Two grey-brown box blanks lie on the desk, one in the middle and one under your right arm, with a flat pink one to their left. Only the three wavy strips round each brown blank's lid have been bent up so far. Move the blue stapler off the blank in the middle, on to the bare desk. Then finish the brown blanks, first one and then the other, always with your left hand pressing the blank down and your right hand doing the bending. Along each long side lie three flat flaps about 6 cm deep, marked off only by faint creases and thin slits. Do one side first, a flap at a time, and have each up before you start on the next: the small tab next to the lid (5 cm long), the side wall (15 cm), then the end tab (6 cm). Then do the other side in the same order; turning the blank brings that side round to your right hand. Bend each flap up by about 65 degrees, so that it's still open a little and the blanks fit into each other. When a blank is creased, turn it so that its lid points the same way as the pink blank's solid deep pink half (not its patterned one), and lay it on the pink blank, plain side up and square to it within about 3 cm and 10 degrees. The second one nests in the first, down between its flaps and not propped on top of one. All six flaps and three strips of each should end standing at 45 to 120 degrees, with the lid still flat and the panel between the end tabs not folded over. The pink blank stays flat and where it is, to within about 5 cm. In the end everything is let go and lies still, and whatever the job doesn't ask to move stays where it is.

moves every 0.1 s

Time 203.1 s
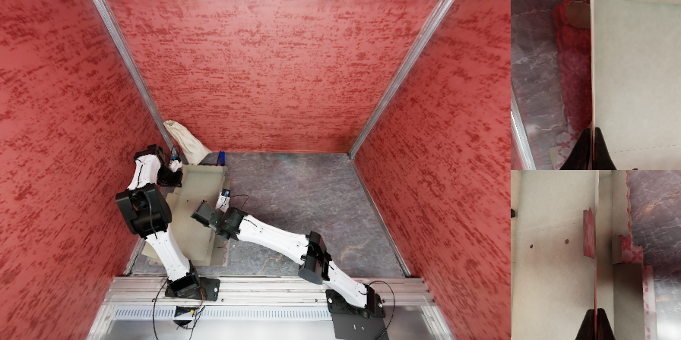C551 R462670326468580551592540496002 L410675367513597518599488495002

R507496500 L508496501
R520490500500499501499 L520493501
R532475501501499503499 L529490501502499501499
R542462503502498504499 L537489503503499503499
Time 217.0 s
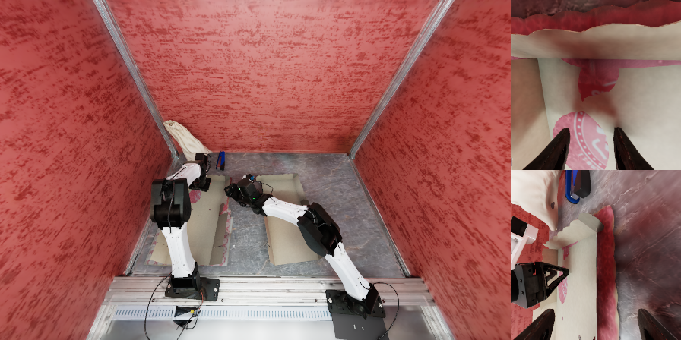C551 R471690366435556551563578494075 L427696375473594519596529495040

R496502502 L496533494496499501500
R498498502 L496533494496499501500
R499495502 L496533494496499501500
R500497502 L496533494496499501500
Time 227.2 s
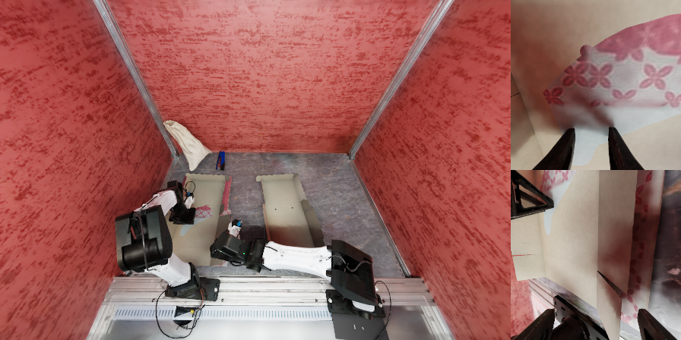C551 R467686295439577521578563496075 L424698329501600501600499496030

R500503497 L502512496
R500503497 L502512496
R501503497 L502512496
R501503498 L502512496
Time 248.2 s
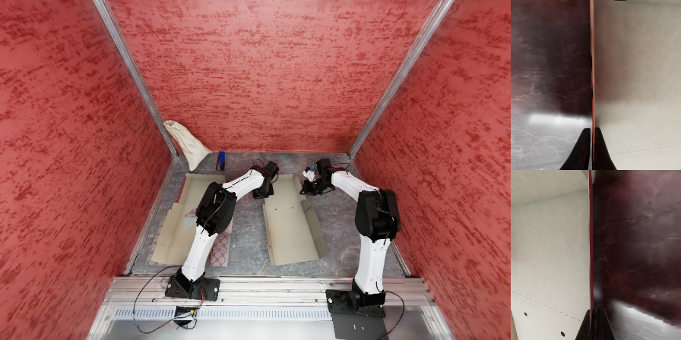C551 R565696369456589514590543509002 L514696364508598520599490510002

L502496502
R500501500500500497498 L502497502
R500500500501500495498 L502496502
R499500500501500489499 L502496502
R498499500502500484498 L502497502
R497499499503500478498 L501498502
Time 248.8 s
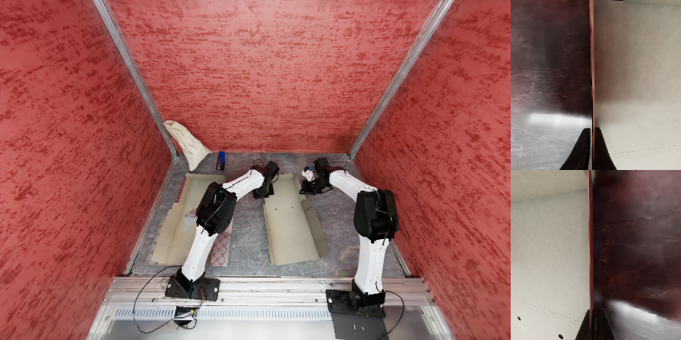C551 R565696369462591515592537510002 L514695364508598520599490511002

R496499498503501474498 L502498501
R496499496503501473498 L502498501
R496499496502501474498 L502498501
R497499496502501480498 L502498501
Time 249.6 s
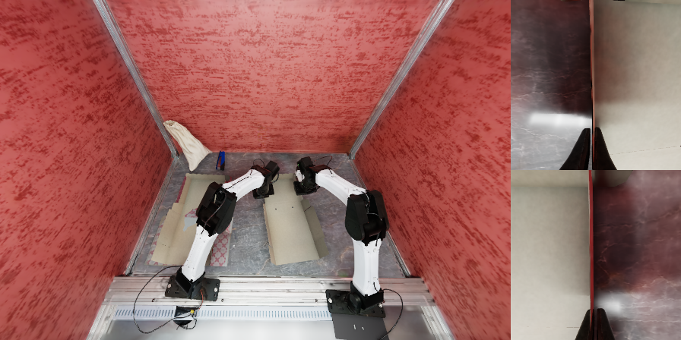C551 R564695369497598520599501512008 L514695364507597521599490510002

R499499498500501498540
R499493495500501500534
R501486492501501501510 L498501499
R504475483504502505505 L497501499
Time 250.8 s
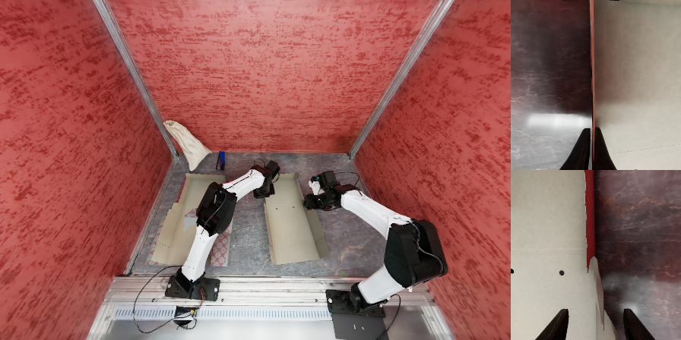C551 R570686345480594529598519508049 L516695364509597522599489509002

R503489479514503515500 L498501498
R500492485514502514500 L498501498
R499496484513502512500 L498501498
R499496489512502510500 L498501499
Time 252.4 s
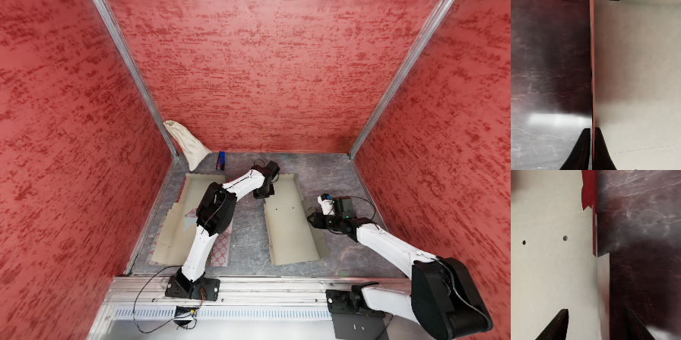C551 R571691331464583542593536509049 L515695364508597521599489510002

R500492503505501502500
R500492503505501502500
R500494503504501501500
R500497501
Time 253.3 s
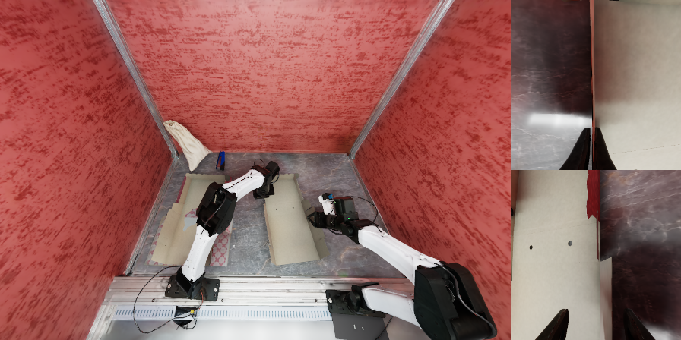C551 R571689332463581546592537510049 L515695364508597521599490510002

R505501497505502503474
R511501494510504507474
R509500495509504507462
R503495502507501505475
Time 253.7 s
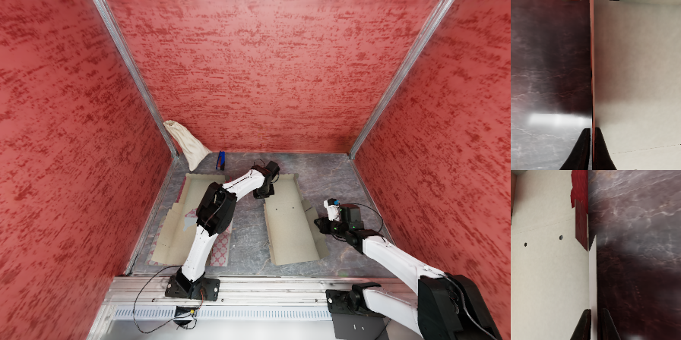C551 R574691328462578551591540507008 L515695364508597521599490510002

R497491509506499503492
R501497507503501499500
R502497507503501499500
R502497507503501499500
R501494507503501499499 L500496499
R500491507503501499499 L499493499
R497482506 L496482499
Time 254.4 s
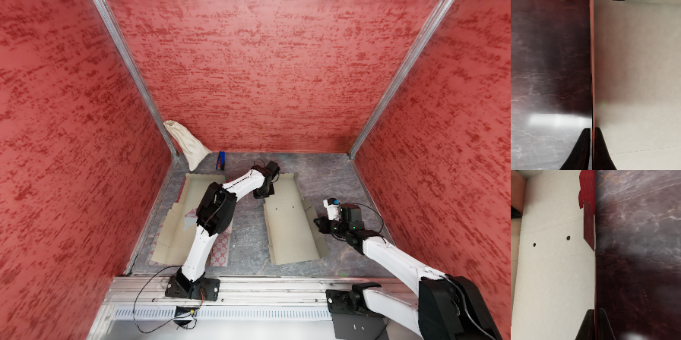C551 R573690329459575552590543509002 L515695364508597522599490510002

R493472506 L493471499
R485459506503502500499 L485458499
R477451505 L477449499
R466452501500503500499 L467446497499502499499
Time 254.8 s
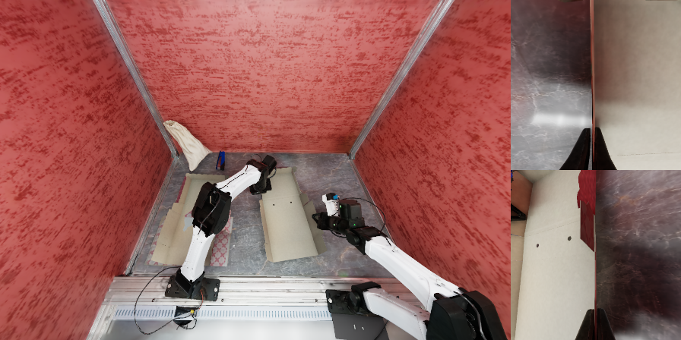C551 R567679331459573555590541513002 L509685366507597523599491511002

R460456498498505500499 L461449495499504499499
R459467496496506500499 L460460493498505499499
R462475494495507501499 L464469493498505498499
R468484494495507500499 L469479493498505498499
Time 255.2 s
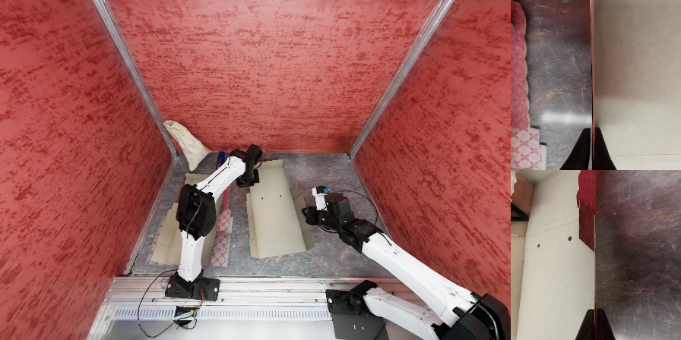C551 R553666330459571557590542513002 L495673366506597523599491510002

R467491494494507499499 L468487493498505498499
R465493495495506499499 L467489494498505498499
R465492497496506499499 L469488495499505497499
R464492498498506499499 L468488497500505497499
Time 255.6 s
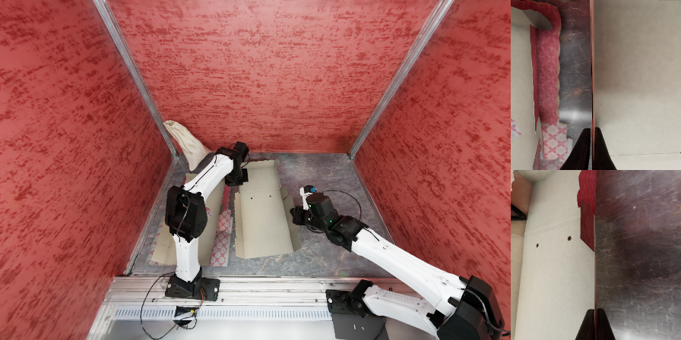C551 R540664329460573556590542510002 L482670366506598521599492509002

R463493498498506499499 L467490497500505497499
R464495498498506499499 L468492497500505497499
R463496498498506499499 L467494498500505497499
R462497498499506499499 L467495498501505497499
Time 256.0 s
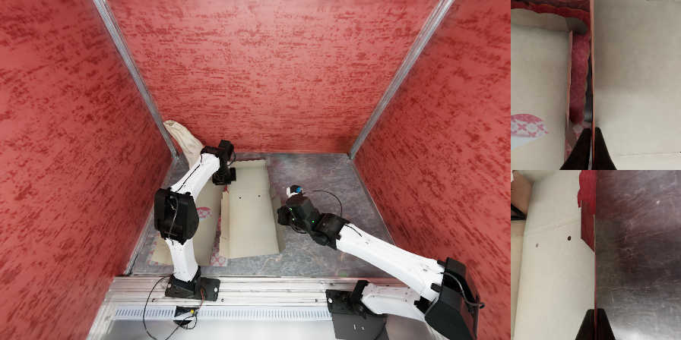C551 R526663328461573556590542508002 L469669366506598520599492507002

R464497498499506499499 L468495498501505497499
R463497499500506498499 L468495499501505496499
R463496500500507498499 L468494500502506496499
R464497499500507498499 L469495500502506496499
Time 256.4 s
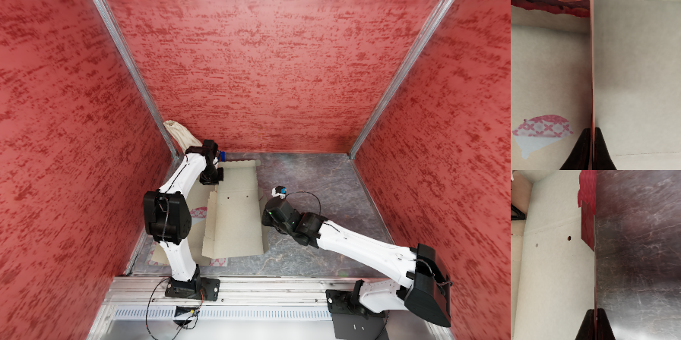C551 R512663327462574556590542506002 L456669366507598519600492505002

R464498499500506498499 L469496499501506497499
R464498499500506498499 L469495499502506497499
R465498499500506498499 L470496499501505497499
R463498499500506498499 L469496498501505496499
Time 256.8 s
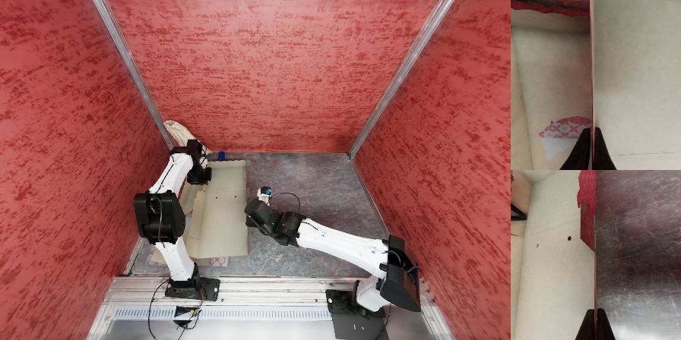C551 R498662326463574557590542504002 L443669366507598520600492503002

R463498498500506498499 L469496498501506496499
R465499499500506498499 L471496499501506496499
R465499499500507498499 L471496500500506496499
R465499499500507497499 L471497501500506496499
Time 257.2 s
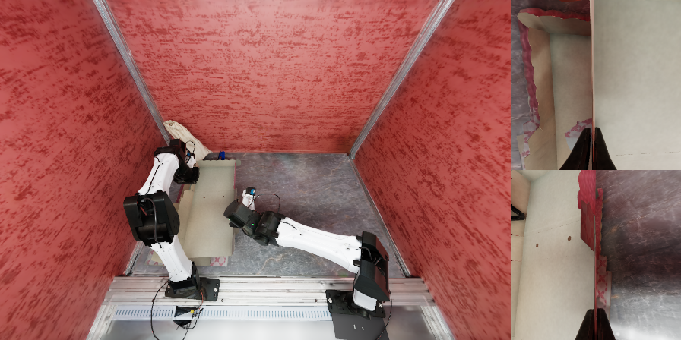C551 R485662325463573557590543503002 L431667366507597522600493501002

R471501499501506497499 L477502500498506495499
R471502498501506496499 L476507498497505495499
R471503497500506496499 L475508497496505494499
R470503498501506496499 L475506498497505495499
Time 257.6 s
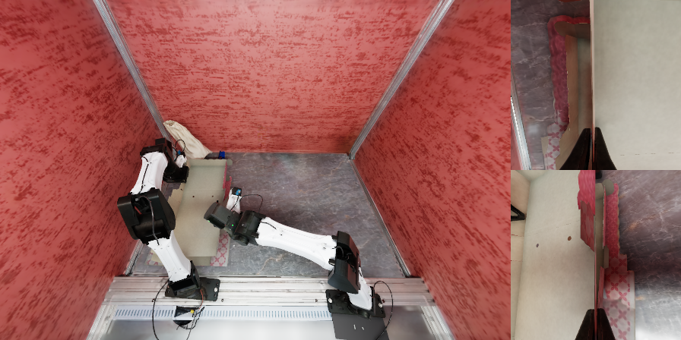C551 R470661325464573558590544500002 L417666367506597523600494499002

R474504498501505496499 L478506497497505494499
R489505498500505495499 L492506496496504494499
R496508499500504495499 L498509497496504494499
R499511499501504494499 L501512497496503494499
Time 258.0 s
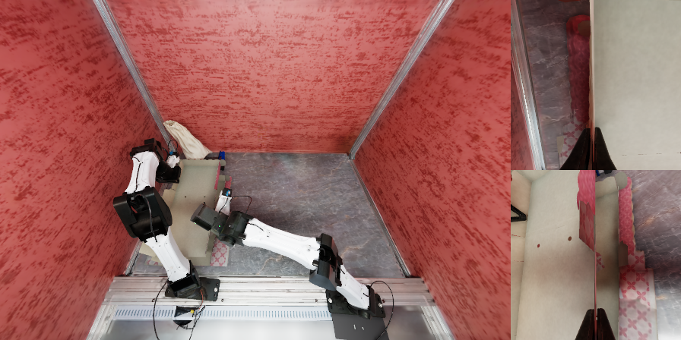C551 R463661324465573558590544499002 L410667367507597523600494497002

R500516500501504495499 L502516497497503494499
R501520501502504495499 L503519497497503494499
R503518501502503495499 L506519497497502494499
R504518502502503496499 L506520498497502495499
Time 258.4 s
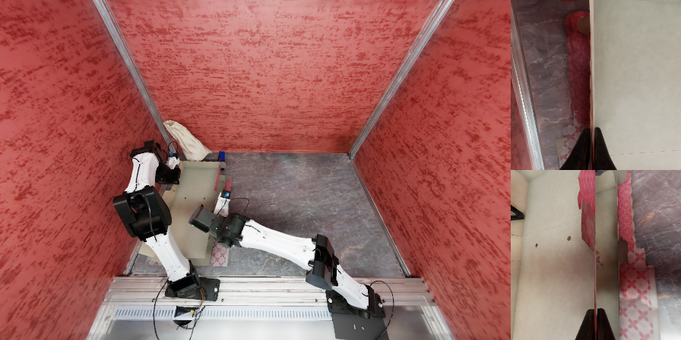C551 R462664323466574558590543498002 L409669367508597522600492497002

R504518503502503496499 L506519499498502495499
R504518502502503496499 L506520498498502496499
R504515502502503497499 L505519498498502496499
R504514503502503497499 L505517499498502496499
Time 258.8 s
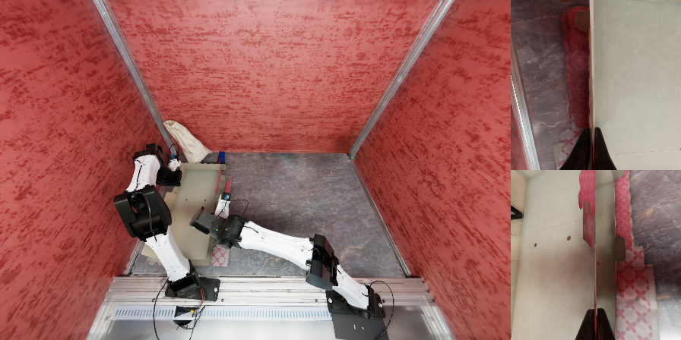C551 R462668323467575557591542497002 L410673367509597522600492496002

R504514503503503497499 L505515499498502496499
R504509503503503497499 L505513498498502496499
R504507503503503497499 L505513497498502496499
R504504502503502497499 L505511497498502496499
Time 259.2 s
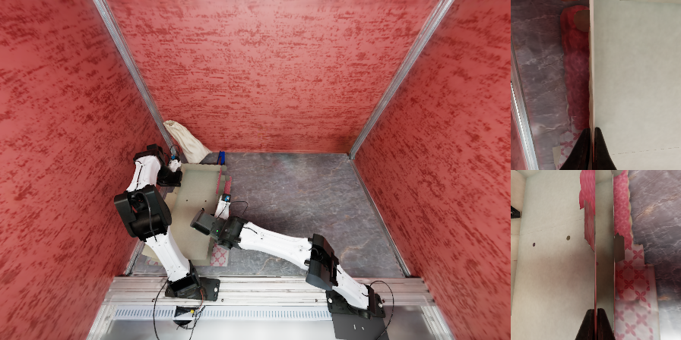C551 R462670323467575558591542497002 L410674367509597522600492496002

R504504502502502497499 L505510497498502496499
R505504502502502497499 L505508497498502496499
R505504502502502497499 L506509497497502496499
R505504502502502497499 L505508497497502496499
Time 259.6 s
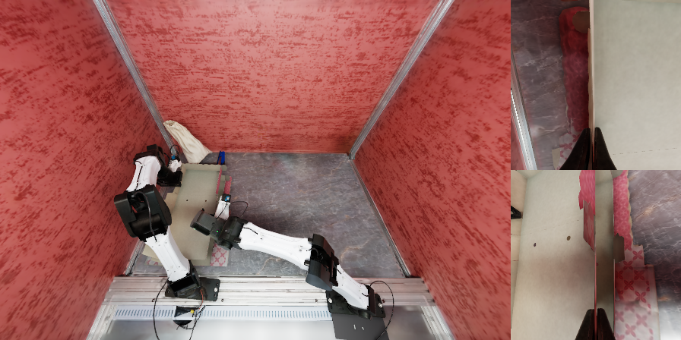C551 R462670324467574558591542497002 L410675367510597522599491496002

R504504502502502497499 L504508497497501497499
R504503502501502498499 L503505496497501498499
R503503502 L503502496
R502503501 L502500496
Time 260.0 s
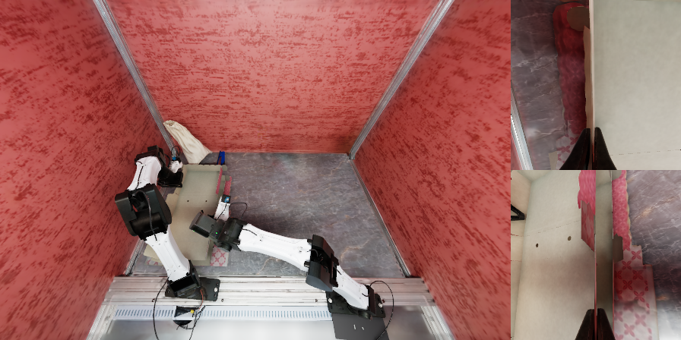C551 R462670323468574560591541497002 L410676367512597521599489495002

R502503501 L502500497
R501502501 L501500497
R501501502 L501500498
R501499502
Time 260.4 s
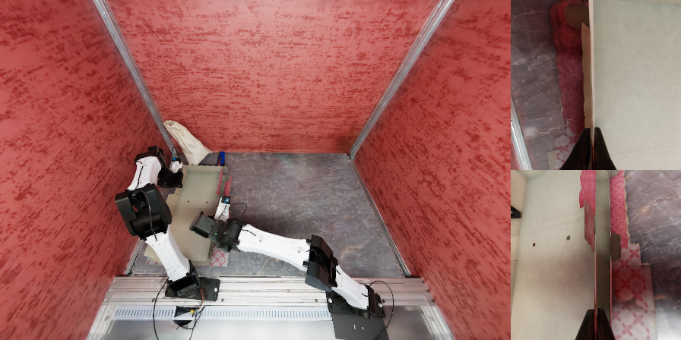C551 R462671323469575559592540497002 L411676367513597520599488495002

R501498502
R500497502
R500498502
R500497502
R500497502
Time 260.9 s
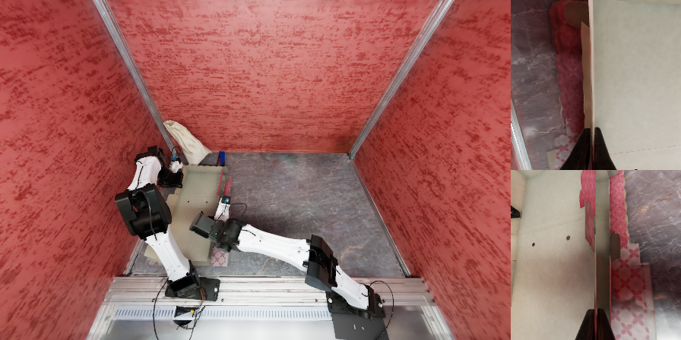C551 R463672323470575559592540497002 L411676366513597520599488495002

R500497502
R500497502
R500497502
R500497502
R500497502
R500498502
R500498502
R500498502
R500500501 L500502499
R500502500501500499499 L501503499
R499505499501500498499 L501507499
R499509497501500497499 L502510498
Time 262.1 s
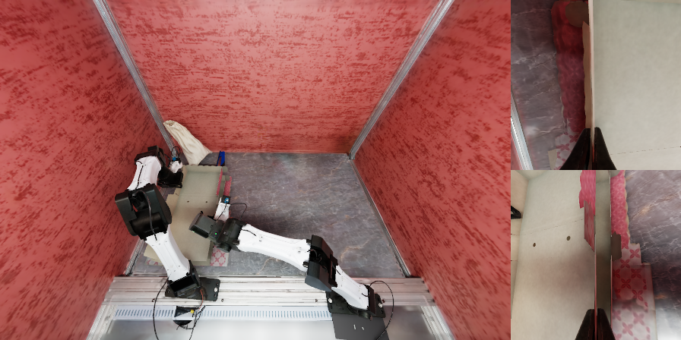C551 R462671323469575559592540497002 L411677366512597520599489495002

R498513497500501495499 L502515497
R498516496501501494499 L503516497
R499512497501501495499 L503511499
R499511497501501496499 L504509499
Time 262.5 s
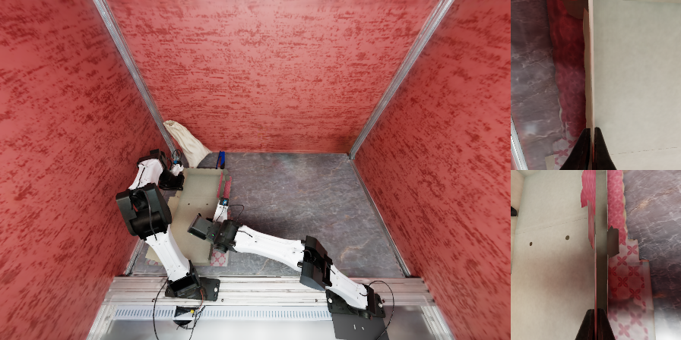C551 R462675322473577558593535497002 L410681365511598519599489496002

R499508498502501496499 L504509500
R499509498502501496499 L503510501
R499508498502501497499 L504507501
R499508498502501496499 L504508501
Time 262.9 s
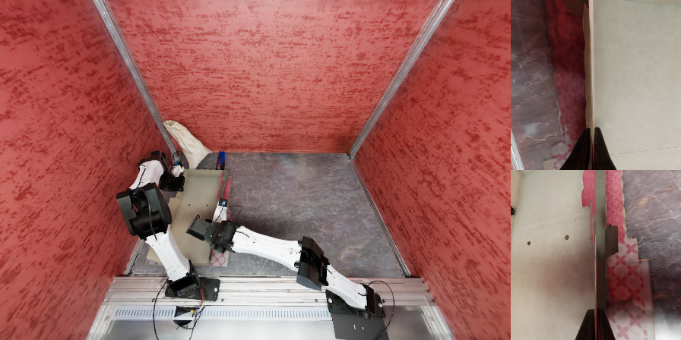C551 R462677322475577558594533497002 L410683365511598519599489496002

R499509498502501496499 L504510501
R499508498502500496499 L504510500
R500508498501500497499 L504508500
R500506498501500497499 L504507500
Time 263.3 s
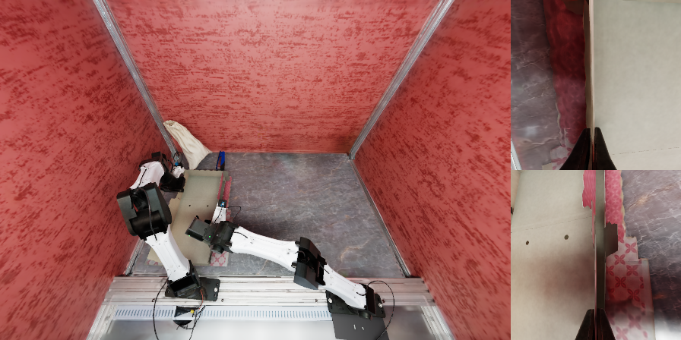C551 R461679322477578558595531496002 L410684365511598519599490496002

R500504498 L504506500
R500504498 L504506500
R500504498 L504505500
R500504498 L504505500
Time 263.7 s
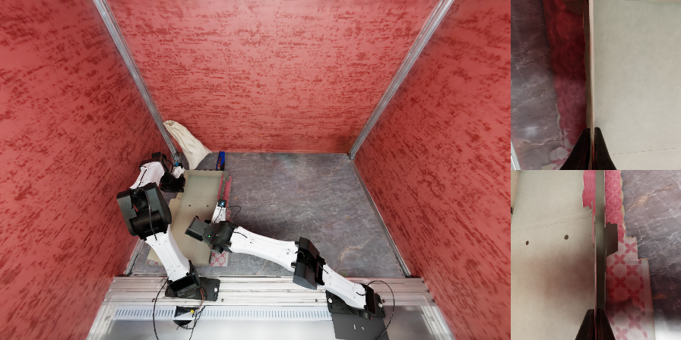C551 R461679322477578558595530496002 L410685365511597519599490496002

R500504498 L504505500
R500503498 L504503501
R500502499 L504501501
L503500501
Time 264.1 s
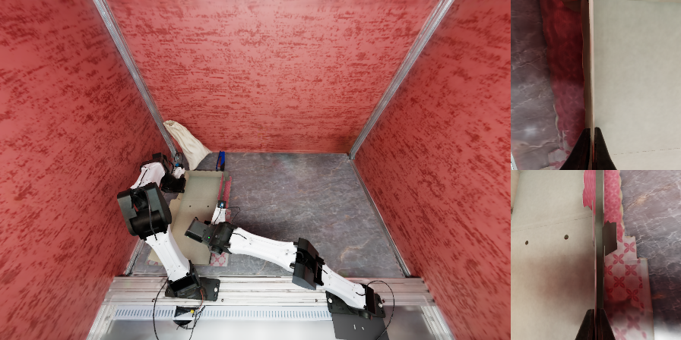C551 R461680322479578559596529496002 L411686365511597519599489496002

L503500501
L502500500
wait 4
L501501500
R499502499
R498503499 L501503500
